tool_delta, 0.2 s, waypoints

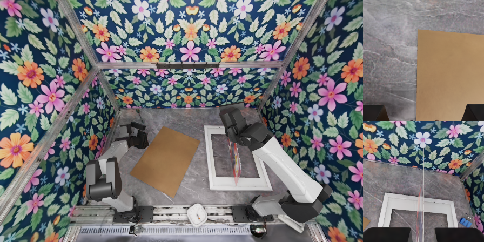R 238 577 416, 19 53 82, 96 -29 -4, 1. L -240 835 479, 40 70 59, 89 -14 -44, 29. Camera 903, -1 78 63, 100 1 0

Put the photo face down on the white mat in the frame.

R488533513480501469499 L500500500500500500501
